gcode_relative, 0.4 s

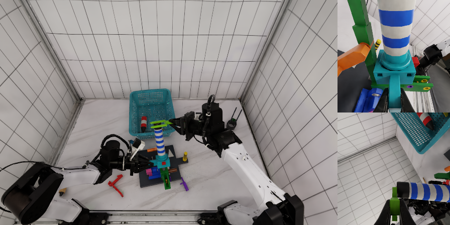R 310 -76 312, 46 82 -33, -47 -9 -88, 11. L 210 20 135, 7 -97 -25, -82 -19 54, 14. Camera -123 -60 886, 65 0 -76, 0 -100 0

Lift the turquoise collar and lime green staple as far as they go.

T1 G91 G1 X-2.8 Y0.5 Z2.8 A0.0 B0.0 C0.1 S0.0
T2 G91 G1 X1.2 Y0.4 Z0.8 A-0.8 B-0.8 C0.0 S0.0
